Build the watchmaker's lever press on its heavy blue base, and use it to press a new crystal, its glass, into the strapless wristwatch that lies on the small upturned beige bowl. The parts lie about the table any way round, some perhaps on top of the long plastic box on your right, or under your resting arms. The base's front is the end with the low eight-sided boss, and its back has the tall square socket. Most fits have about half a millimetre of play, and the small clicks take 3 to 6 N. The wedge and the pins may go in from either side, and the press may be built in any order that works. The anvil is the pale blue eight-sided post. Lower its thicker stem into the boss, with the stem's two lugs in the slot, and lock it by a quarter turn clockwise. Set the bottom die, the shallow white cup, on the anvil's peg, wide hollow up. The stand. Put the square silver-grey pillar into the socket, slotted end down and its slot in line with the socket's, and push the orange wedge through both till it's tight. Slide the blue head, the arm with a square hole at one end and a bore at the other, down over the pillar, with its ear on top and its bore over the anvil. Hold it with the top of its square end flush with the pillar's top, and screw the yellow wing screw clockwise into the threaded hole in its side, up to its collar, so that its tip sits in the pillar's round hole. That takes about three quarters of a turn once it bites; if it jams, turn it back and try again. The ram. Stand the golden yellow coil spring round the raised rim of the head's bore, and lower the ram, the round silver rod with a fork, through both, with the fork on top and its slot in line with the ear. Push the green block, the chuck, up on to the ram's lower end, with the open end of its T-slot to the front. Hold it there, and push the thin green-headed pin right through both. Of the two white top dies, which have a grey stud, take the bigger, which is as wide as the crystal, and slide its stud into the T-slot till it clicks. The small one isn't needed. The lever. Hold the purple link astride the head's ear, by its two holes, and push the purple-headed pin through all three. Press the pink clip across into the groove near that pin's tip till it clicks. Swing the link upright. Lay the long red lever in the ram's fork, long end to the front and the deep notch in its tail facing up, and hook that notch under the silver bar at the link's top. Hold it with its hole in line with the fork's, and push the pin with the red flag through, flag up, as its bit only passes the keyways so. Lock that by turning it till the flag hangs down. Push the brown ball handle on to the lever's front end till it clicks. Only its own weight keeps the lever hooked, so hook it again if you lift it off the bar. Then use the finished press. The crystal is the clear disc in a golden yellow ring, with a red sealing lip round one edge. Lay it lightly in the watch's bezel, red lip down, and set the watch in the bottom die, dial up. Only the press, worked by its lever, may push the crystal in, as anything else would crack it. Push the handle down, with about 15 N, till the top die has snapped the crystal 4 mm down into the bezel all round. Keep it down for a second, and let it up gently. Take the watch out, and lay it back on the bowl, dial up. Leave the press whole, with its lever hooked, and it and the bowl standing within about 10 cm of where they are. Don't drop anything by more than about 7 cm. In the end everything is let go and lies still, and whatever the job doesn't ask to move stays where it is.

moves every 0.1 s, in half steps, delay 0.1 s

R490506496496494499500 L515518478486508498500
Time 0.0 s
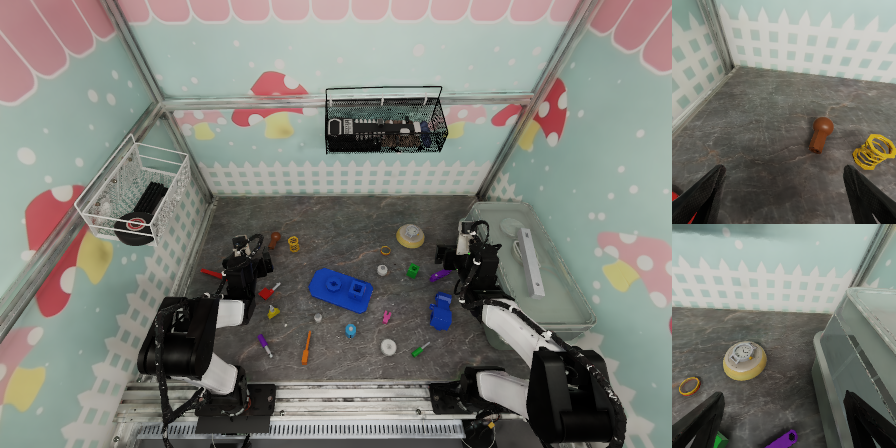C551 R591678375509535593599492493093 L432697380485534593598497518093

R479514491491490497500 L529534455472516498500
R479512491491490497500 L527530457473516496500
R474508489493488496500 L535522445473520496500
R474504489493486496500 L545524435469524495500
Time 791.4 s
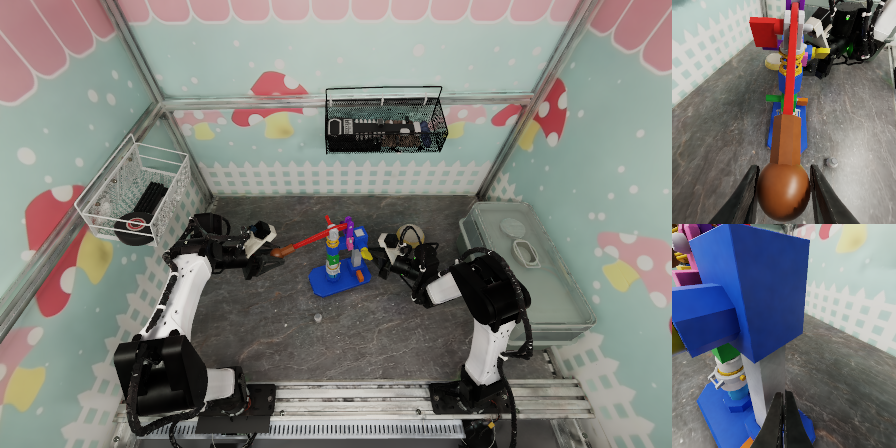C551 R522689374413507549549501587000 L465665354580549534539500408037

R493500499500498500500 L504506496
R493500496499496501500 L508502497500502500490
R493500493 L511496500501504499490
R491500489499494501500 L513492498503506497490
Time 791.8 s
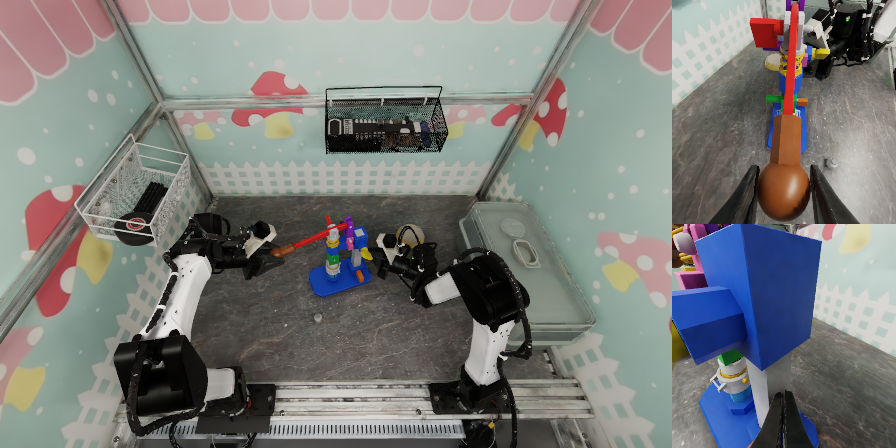C551 R521689374412507548548500588000 L465665354581549534539500408037

R490500488499494501500 L517490497504506496490
R487500485499492501500 L520488497506508494490
R485500481499490501500 L523486497506510494490
R485500481499490501500 L521488495506510494490
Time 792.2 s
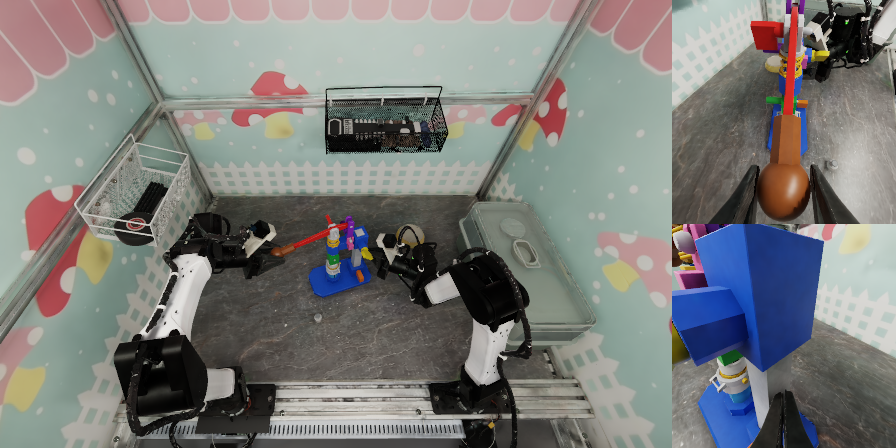C551 R521689374413507548548500588000 L466664355581548534539500408037

R485500481497490500500 L520488497504508496490
R484500482499490501500 L518490495504508496490
R485500483499490501500 L518492495504508496490
R490500488497494500500 L516496498501506499490
R494502492497496500500 L513500498499502501490
R496502493 L511500500
R498502496499500499500 L508504500499500504490
R501502501 L507506501
L507506501
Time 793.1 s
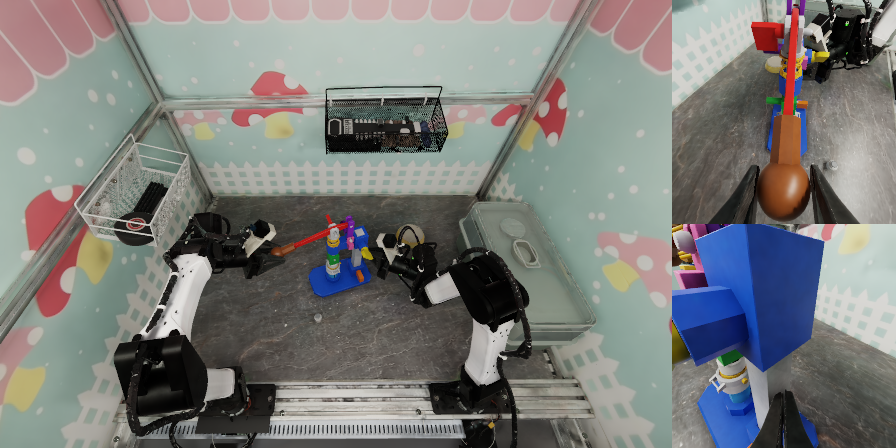C551 R521689374413507548548500587000 L466664355581548534539500408037

L506506500
L506506500
L506506500
L507506498
L507506498
L507506498
L507506498
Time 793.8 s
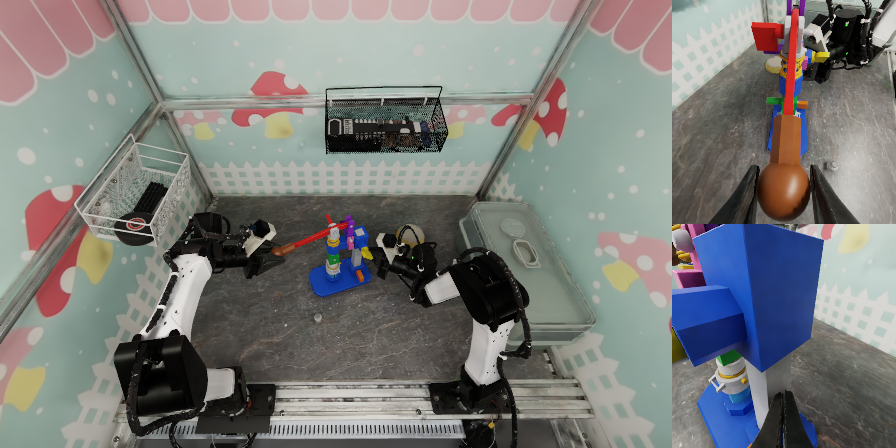C551 R521689374413507548548501587000 L466664355581547534539500408037

L507506498
L507506498
L507506498
L507506498
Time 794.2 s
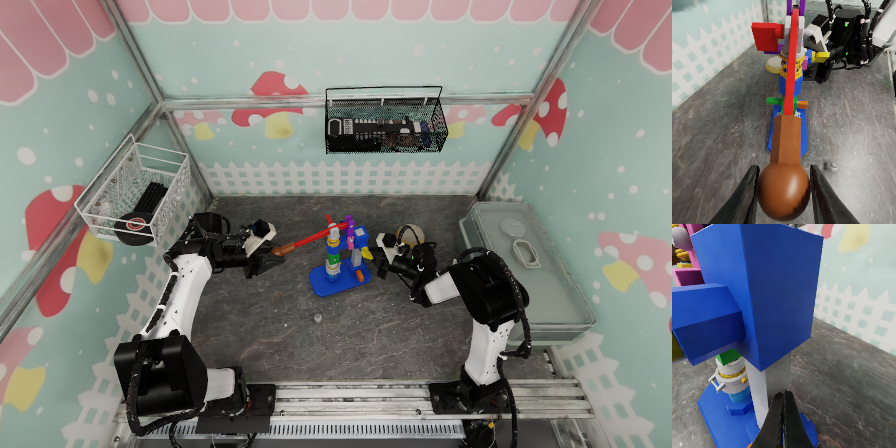C551 R521689374413508548548501588000 L466664355581547534539500408037

L507506498
L507506498
R496498493500496500506 L510504498499502501506
R488498486500492500500 L514500497500504497500
R484498482500490500500 L520494497503508494500
R480498478500486500500 L524490495504510493500
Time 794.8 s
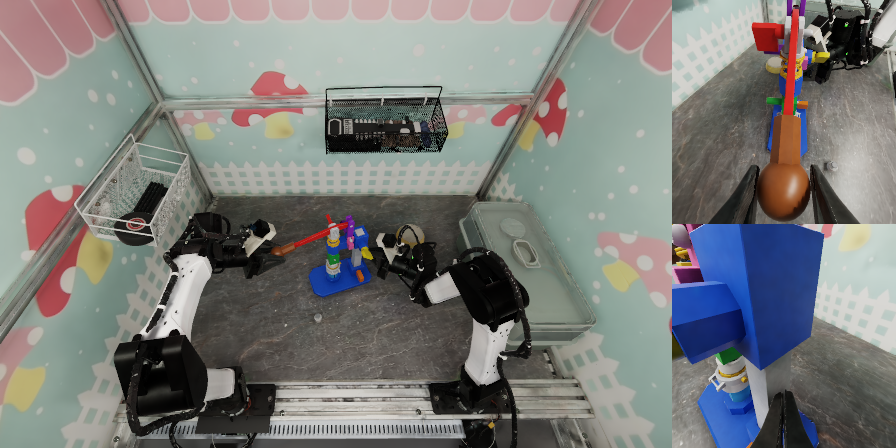C551 R521690374413508548548501588000 L466664355581547534539499408037

R478498476499486501500 L528484494505512491500
R477498475499484501500 L535482492505516489500
R477498475499486501500 L532482492505514489500
R477498475499486501500 L532484492505514491500
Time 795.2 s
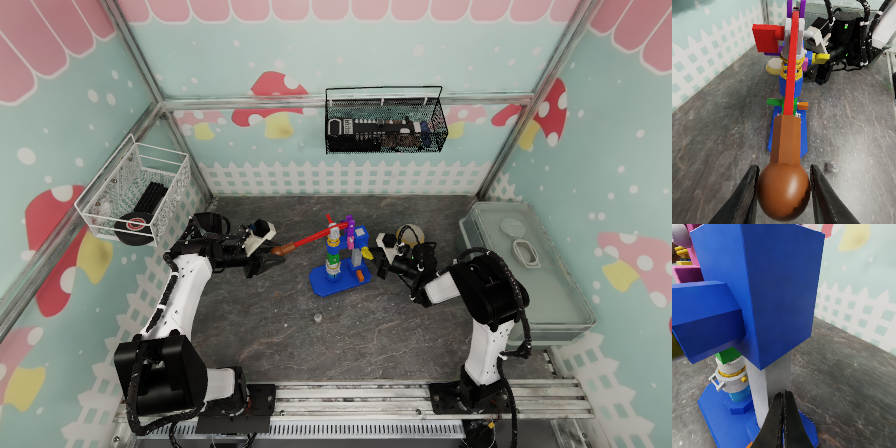C551 R521690374413508548548501587000 L466664355582546534539500408037

R477498475499486501500 L531486491505514491500
R477498475499486501500 L531486491504514493500
R477498475499486501500 L529488489504514493500
R478498476500486500500 L529488489503512494500
R481498482500490500500 L525494491501510496500
R486498486500492500500 L520498494499508499500
R488498489500494500500 L517502494497504500500
R490498490 L515504495
R494498494500498500500 L511508497497502503500
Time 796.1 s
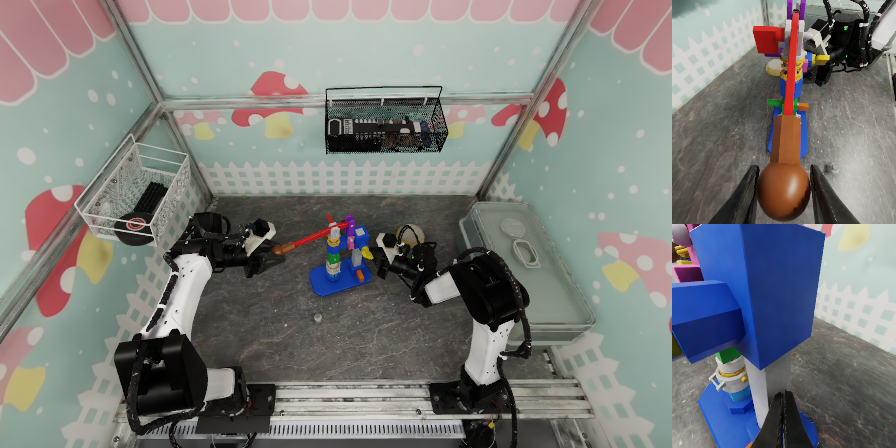C551 R521690374413508548548501587000 L466663355582546534539499408037

R499498499 L506512497496500504500
R499498499500500500500 L506512497494500506500
L506512497497500506500
L506512497497500506500
L506512497497500506500
L506512497497500506500
L506512497497500506500
L506510497497500506500
L506510497497500506500
L506510497497500506500
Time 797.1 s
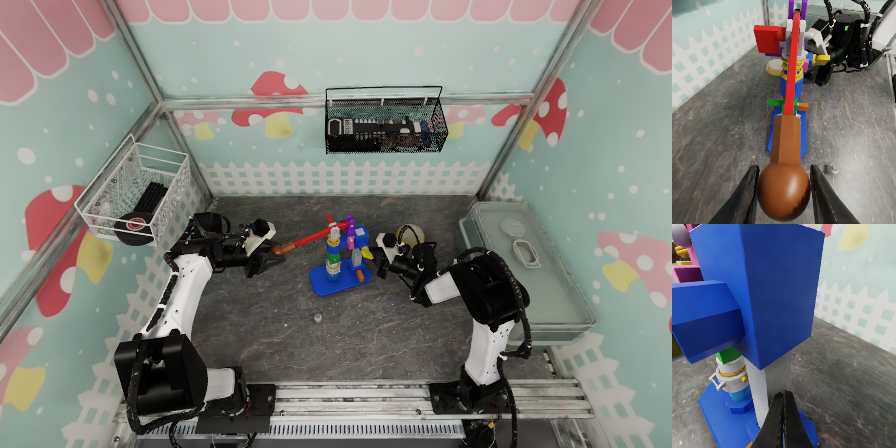C551 R521690374413508548549501587000 L466664355582546535539499408037

L506510497497500506500
L506510497497500506500
L506510497497500506500
L506510497497500506500
L506510497497500506500
L503506494496502507500
L498502493495504509500
L497492492495504509500
L496484493493504510500
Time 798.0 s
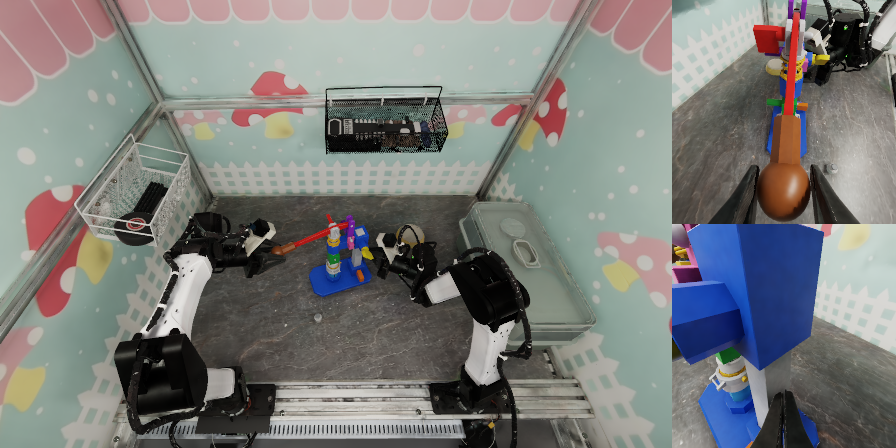C551 R521690374413508548549501587000 L466664355582546534539499408037

L494474489495504509500
L493466487496502507500
L493460487496500507500
L493458487497498506500
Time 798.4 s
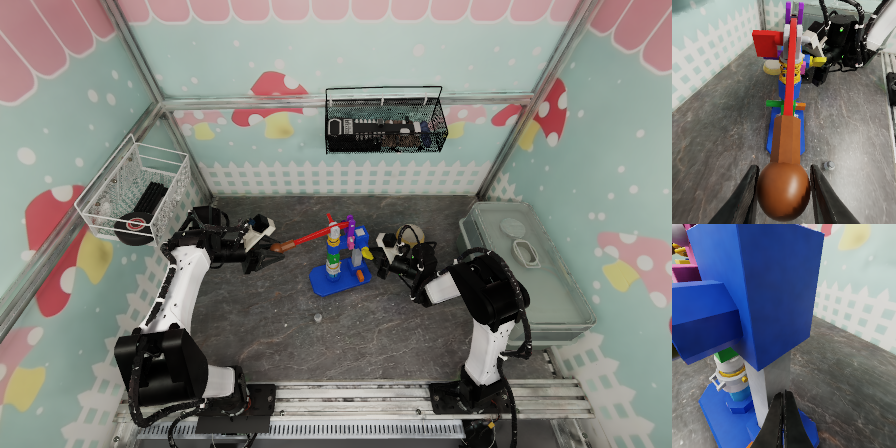C551 R521690374413508548548501587000 L466661355582548532537498407037

L491456489496498504500
L491458489496498504500
L493460490496498504500
L493466490496498504500
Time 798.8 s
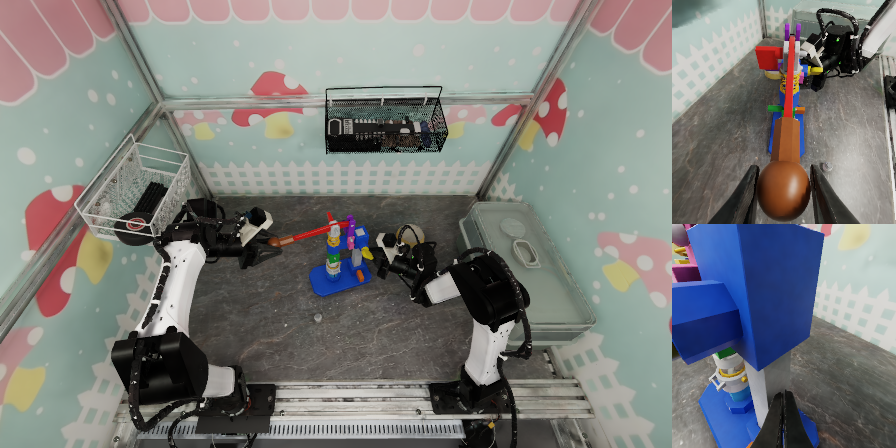C551 R521690374413508548549501587000 L465654355582548532537499407037

L494474489496498504500
L494476492496498504500
L496478490493498504500
L496478490493498504500
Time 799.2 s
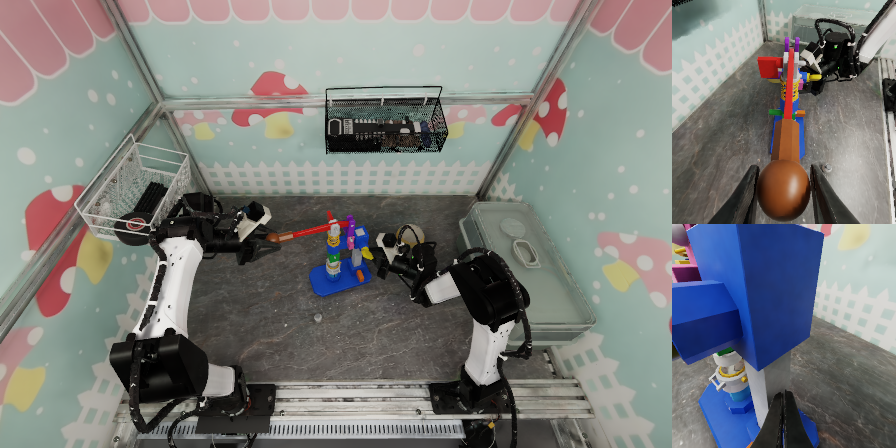C551 R521690374413508548549501587000 L465649355582548533537500407037

L496478490496498504500
L496478493496498504500
L496486493496498504500
L496492493494498506500
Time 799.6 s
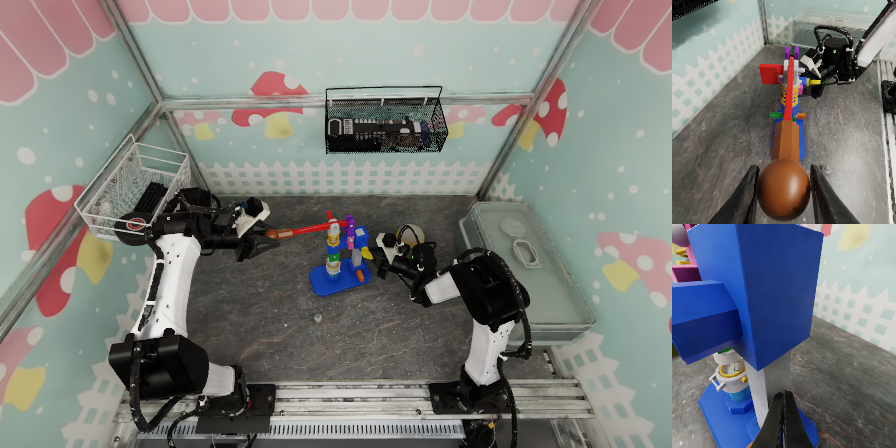C551 R521690374413508548549501587000 L465645356582548533537501407037

L496498490493498504500
L496500490493498504500
L496500490493498504500
L496500490494498506500
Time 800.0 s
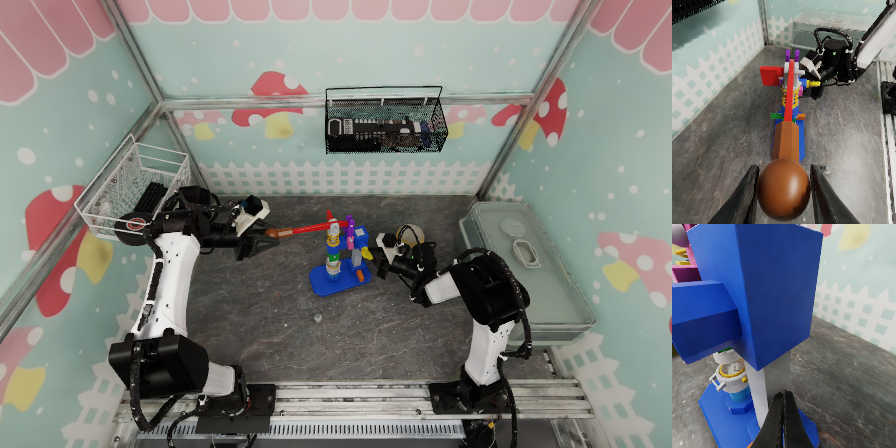C551 R521690374413508548549501587000 L465645356582548533537501407037

L496502493496498504500
L496506493496498504500
L496508496496498504500
L494506497
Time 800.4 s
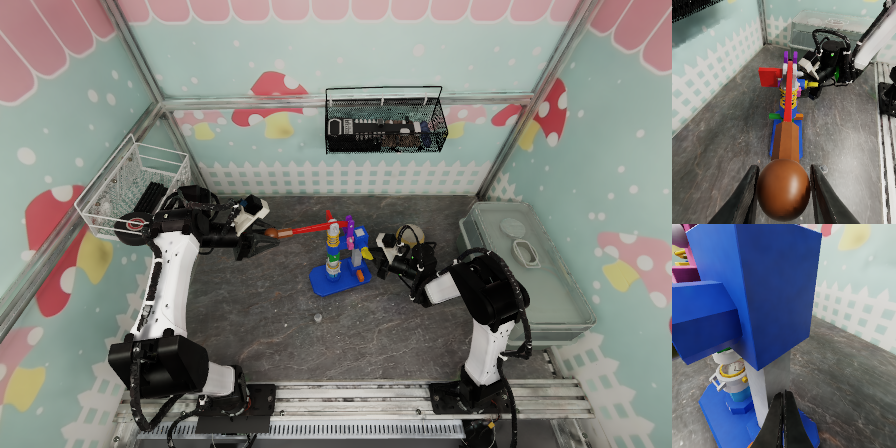C551 R521690374413508548549501587000 L465644355582548532537499407037

L494506500
L496506502
L494506503
L496504502
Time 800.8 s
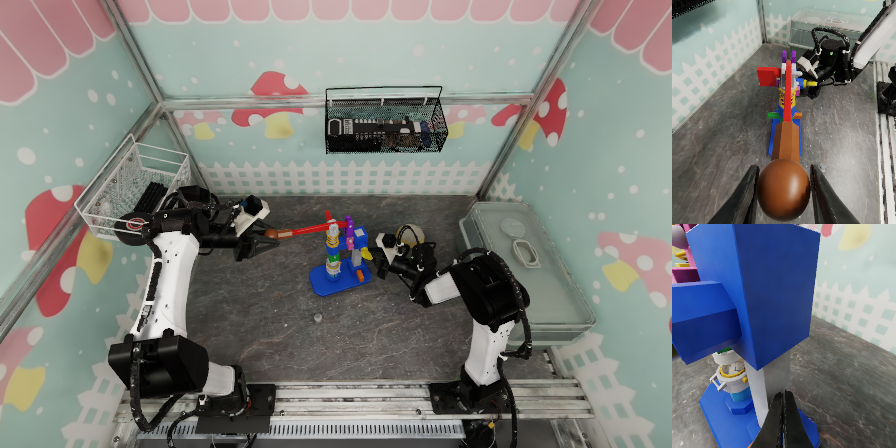C551 R521690374413508548549501587000 L465644354581549532537499407037

L496504502
hold
hold
hold
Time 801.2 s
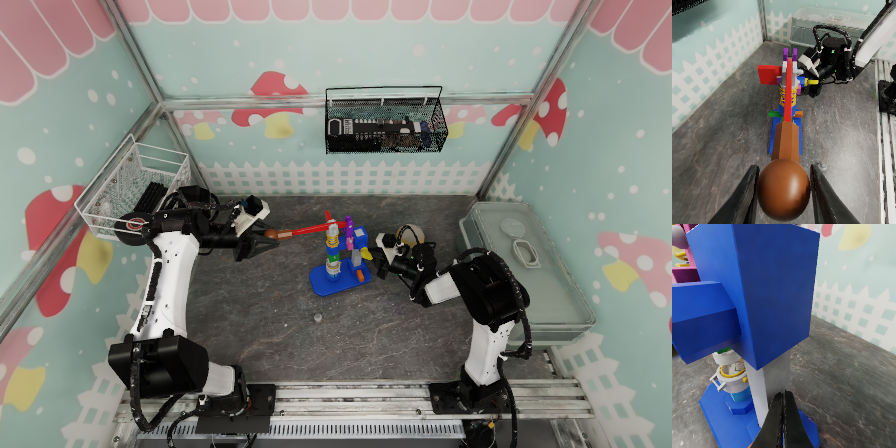C551 R521690374413508548549501587000 L465645355581550532537499407037

hold
L499500501500500500514
hold
hold
R502500504 L499500501500500500491
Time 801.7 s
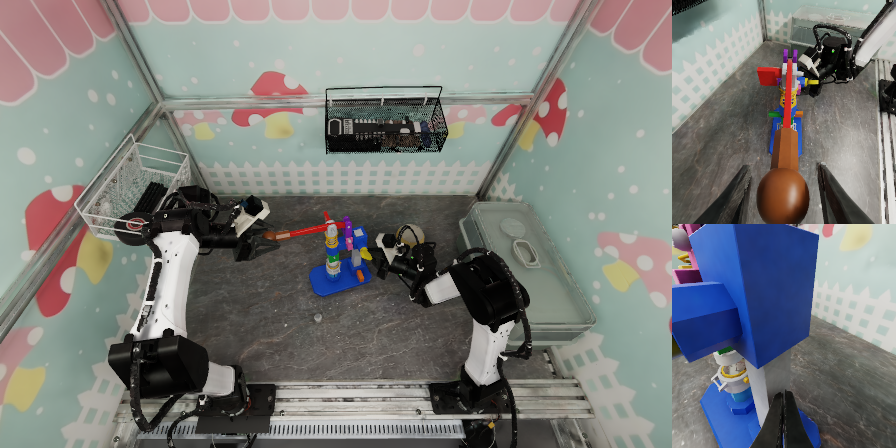C551 R521690374413508548548501588000 L465645355581550532537499407050

R502500504 L500500500500500500495
R503500503 L500500500500500500494
hold
hold
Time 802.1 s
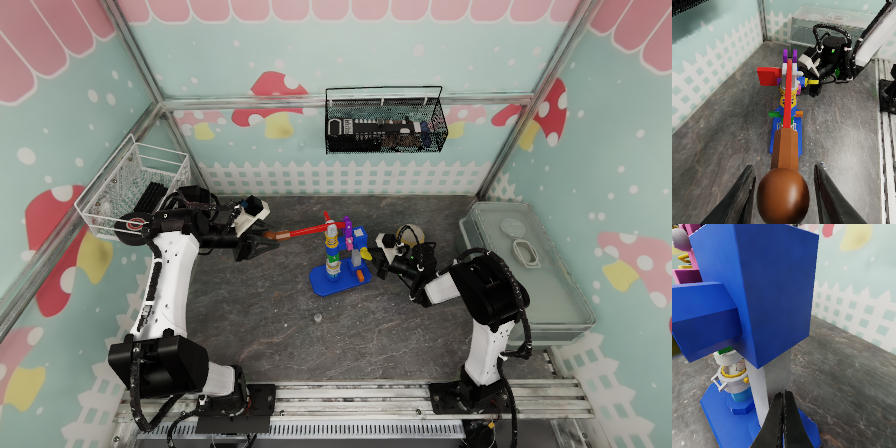C551 R521690374413508548548501588000 L465645355581550532537500407043

hold
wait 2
L500500500500500500495
L500500500500500500495
L500500500500500500491
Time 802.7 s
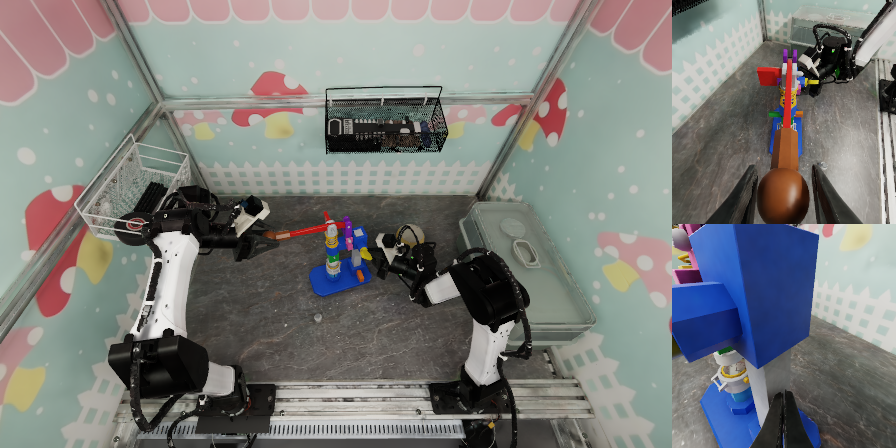C551 R521690374413508548548501588000 L465645355581550532537500407039

L500500500500500500491
L500500500500500500495
L500500500500500500495
L500500500500500500495
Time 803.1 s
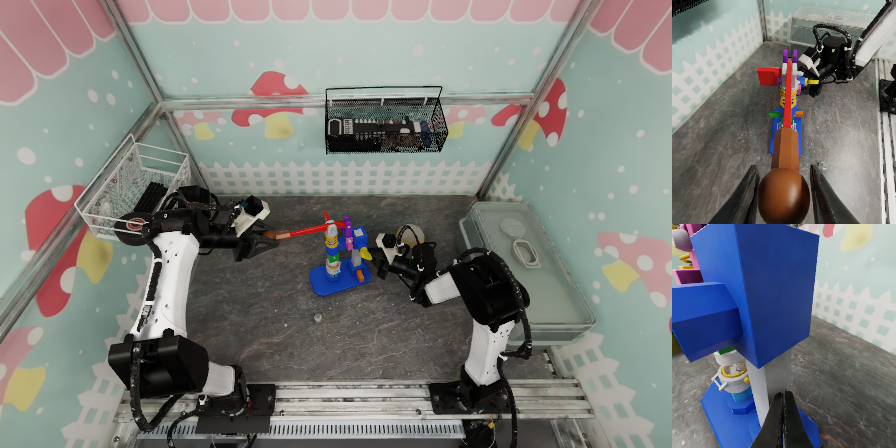C551 R521690374412508548548501588000 L465645355581550532537500407037

L500500500500500500506
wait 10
R497500500 L506500503
R496500499 L510498507499498499500
R493500493500496500500 L514498505500500497500
